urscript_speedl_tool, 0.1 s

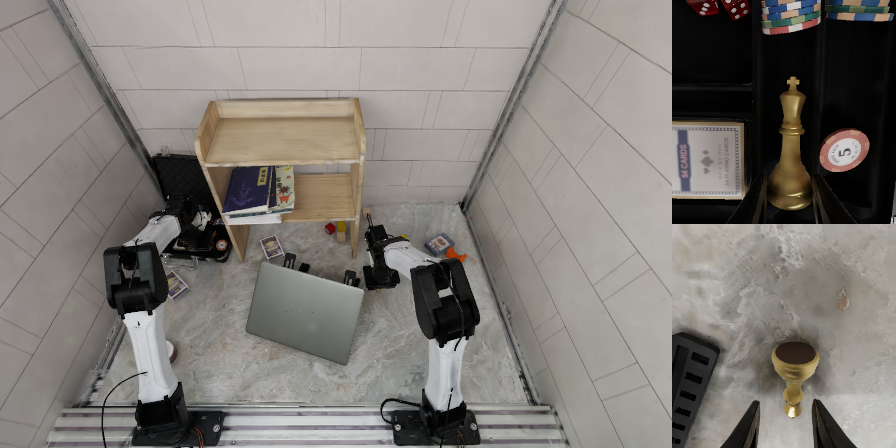R 135 885 501, -2 99 14, 99 1 13, 36. L -441 869 646, 4 93 35, 100 -1 -10, 30. Camera 909, 0 76 65, 100 0 0

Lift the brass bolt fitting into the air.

speedl(in_tool([0.001, 0.000, -0.006, 0.00, 0.00, 0.00]), a=5) # right
rq_move(158) # right
speedl(in_tool([0.000, 0.000, 0.000, 0.00, 0.00, 0.00]), a=5) # left
rq_move(189) # left
